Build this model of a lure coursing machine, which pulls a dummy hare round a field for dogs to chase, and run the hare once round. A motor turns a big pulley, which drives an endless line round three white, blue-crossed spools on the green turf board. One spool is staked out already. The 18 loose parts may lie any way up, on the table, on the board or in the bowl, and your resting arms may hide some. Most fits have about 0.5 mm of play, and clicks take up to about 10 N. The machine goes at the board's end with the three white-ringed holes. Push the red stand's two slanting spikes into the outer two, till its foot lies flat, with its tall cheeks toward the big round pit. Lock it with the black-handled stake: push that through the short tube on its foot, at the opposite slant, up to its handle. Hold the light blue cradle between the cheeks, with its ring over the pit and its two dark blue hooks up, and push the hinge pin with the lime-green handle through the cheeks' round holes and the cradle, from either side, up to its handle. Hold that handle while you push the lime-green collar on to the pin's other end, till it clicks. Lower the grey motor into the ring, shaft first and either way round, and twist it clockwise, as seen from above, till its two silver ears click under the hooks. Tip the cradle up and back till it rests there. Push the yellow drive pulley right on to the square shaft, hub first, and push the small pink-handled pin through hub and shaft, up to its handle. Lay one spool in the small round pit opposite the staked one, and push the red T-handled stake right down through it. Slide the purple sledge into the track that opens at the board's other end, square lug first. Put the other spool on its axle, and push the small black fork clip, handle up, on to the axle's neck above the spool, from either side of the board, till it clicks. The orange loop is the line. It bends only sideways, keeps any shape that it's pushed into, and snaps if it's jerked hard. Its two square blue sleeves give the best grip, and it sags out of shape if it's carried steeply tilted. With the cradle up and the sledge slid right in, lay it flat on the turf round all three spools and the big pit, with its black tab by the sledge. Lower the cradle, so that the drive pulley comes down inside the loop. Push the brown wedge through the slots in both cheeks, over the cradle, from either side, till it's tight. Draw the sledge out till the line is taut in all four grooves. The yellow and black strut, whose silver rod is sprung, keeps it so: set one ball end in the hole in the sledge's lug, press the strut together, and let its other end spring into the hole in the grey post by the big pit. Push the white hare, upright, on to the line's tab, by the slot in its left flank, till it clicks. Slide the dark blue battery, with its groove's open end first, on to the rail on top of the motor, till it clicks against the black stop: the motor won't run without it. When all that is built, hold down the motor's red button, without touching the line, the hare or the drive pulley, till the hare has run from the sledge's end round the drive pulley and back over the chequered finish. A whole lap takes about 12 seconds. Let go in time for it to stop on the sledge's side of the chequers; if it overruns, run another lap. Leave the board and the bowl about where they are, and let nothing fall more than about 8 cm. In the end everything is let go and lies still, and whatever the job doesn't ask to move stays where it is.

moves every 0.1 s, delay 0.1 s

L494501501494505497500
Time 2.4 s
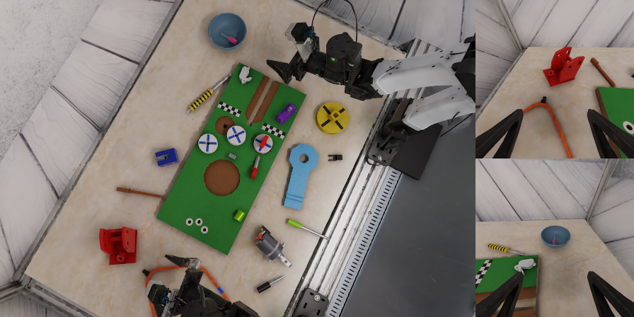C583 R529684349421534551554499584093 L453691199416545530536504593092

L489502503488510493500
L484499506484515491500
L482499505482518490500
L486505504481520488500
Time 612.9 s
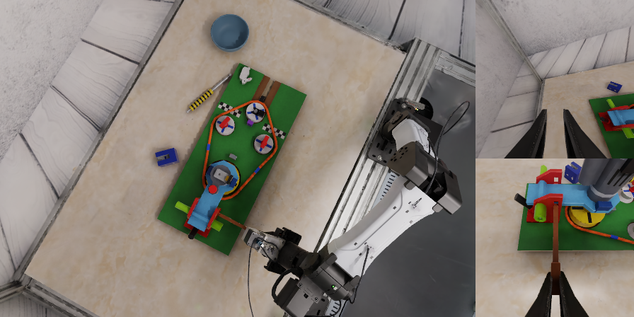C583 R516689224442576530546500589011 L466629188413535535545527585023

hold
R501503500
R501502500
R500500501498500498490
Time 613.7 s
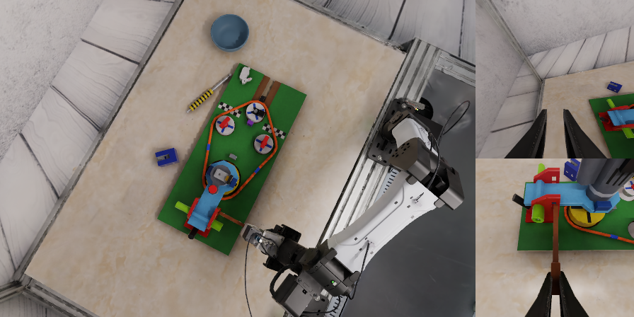C583 R515688225444579527546502589011 L466629188413535535545527585023

R500501497
R500502498
R500502498
R500501498
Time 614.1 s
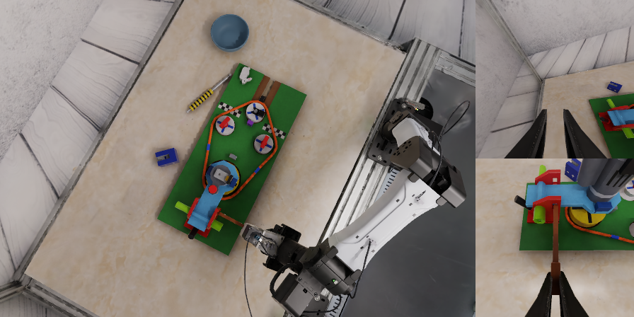C583 R515688225444579526545503589011 L466629188413535535545527585023

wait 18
R498502501
R497502502
R496502502
R495502503
R493502504
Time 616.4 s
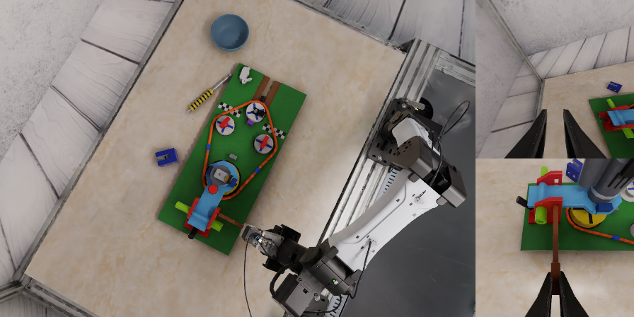C583 R515687225444579525545503589011 L466629188413535535545527585023

R492503505
R492503504
R492503504
R492503504
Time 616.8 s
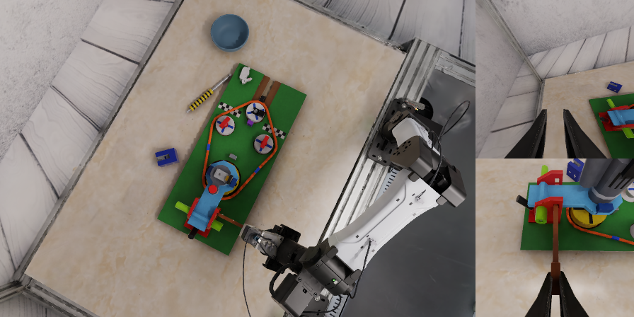C583 R515687225444579525544503590011 L466629188413535535545527585023

R492503504
R492503504
R492503504
R494501503
hold
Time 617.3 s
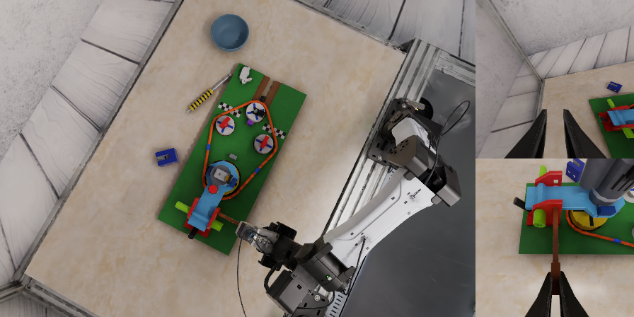C583 R512688226445579525545503589011 L466629188413535535545527585023

R504498498
R504498498
R503498500
R503499500
R503499500
R502499500
hold
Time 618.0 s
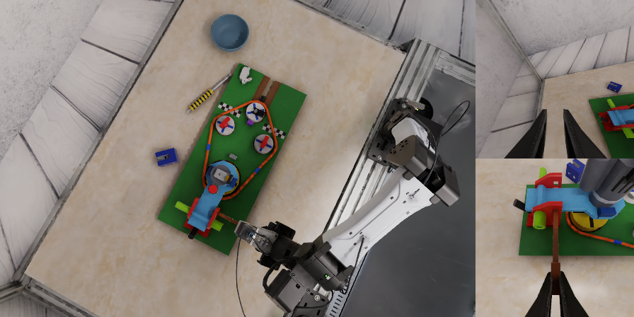C583 R512688226444579525545503589011 L466629188413535535545527585023

hold
hold
R495499503500500500509
R490499505
R486499507
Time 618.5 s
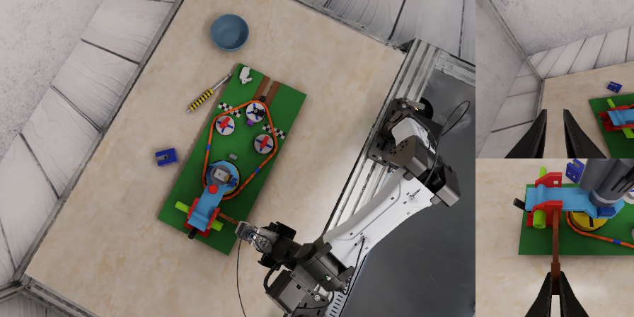C583 R513688226445579526545503589011 L466629188413535535545527585023

R482499508
R478499509
R477499510
R478500509
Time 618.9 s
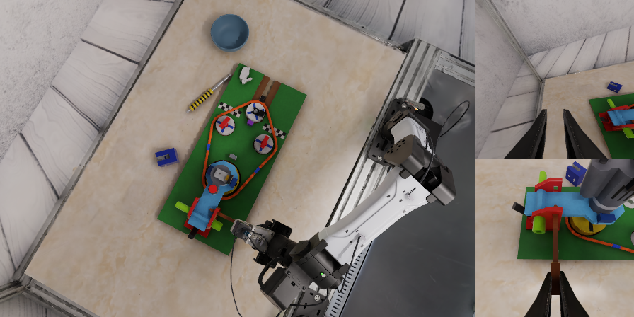C583 R510688228445579526544501590011 L466629188413535535545527585023

R477500509
R475501510
R475501510
R475502510498501502500
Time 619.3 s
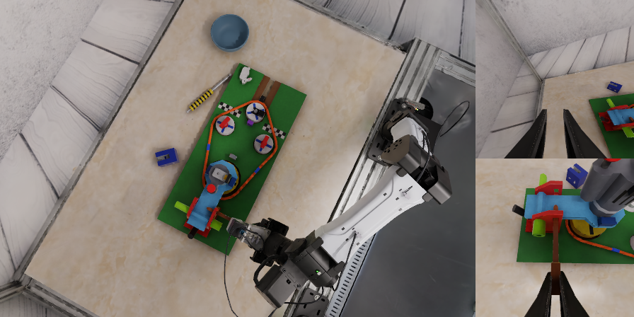C583 R508688229445580526544500590011 L466629188413535535545527585023

R475502510498502502500
R476502510498502502500
R478501509498502503500
R481501508498501503500
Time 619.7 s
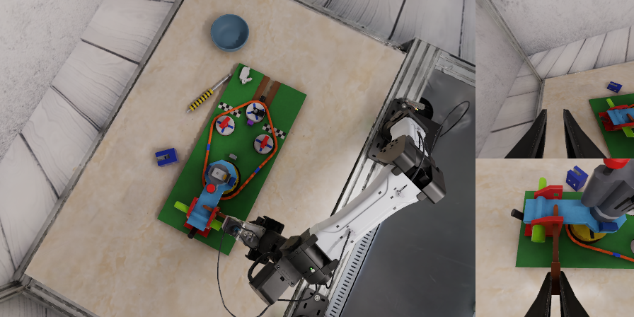C583 R505688230446580527544500590011 L466629188413535535545527585023

R483501506498501503500
R484501506497502503500
R484501506497502503500
R484501506497502503500
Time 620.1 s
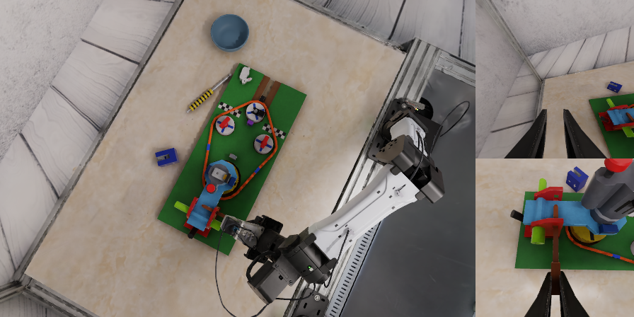C583 R505688230446580526543500590011 L466629188413535535545527585023

R485501505498502502500
R490500503
R496499500
R501497498
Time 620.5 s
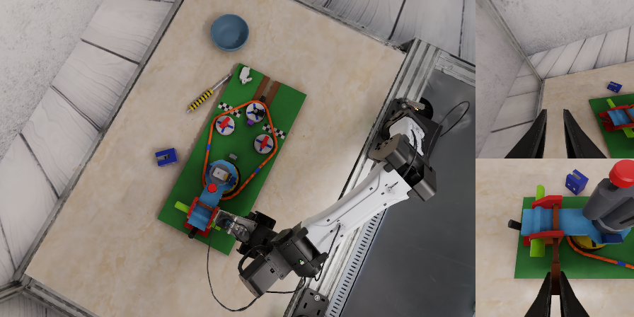C583 R501689233445579526545502589012 L466629188413535535545527585023

R503497497
R503497497
R503497497
R503497497
R503497497
R502497497
R502497498
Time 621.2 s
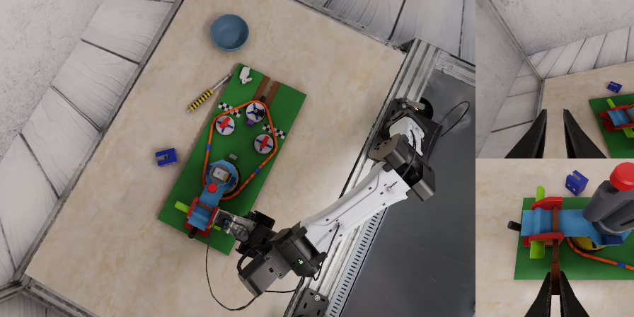C583 R500689233445579526545502589011 L466629188413535535545527585023

R502497499
R501497499
R501497499
R498497501
R495497502
R492498504
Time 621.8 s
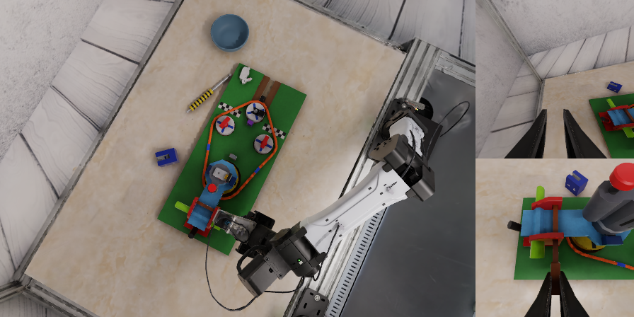C583 R500689233445579527546502589011 L466629188413535535545527585023

R490498504
R490498503
R488498505
R486499506
